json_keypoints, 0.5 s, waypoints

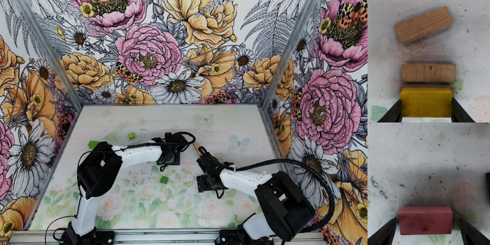R 221 -188 19, 26 1 -97, 11 -99 2, 84. L 345 3 34, 40 0 -92, 1 -100 0, 59. Camera -139 -58 884, 65 -1 -76, -1 -100 0
{"right": {"points": [189.8, -189.5, 134.5, 214.8, -136.5, 17.7, 226.4, -239.4, 19.4]}, "left": {"points": [296.5, 2.6, 143.6, 345.1, -36.5, 33.7, 344.5, 42.8, 33.8]}}

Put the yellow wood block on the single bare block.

{"right": {"points": [191.7, -187.5, 135.2, 217.3, -133.3, 19.2, 229.6, -235.3, 19.8]}, "left": {"points": [295.7, 3.1, 141.1, 344.5, -16.8, 31.5, 344.5, 21.9, 31.4]}}
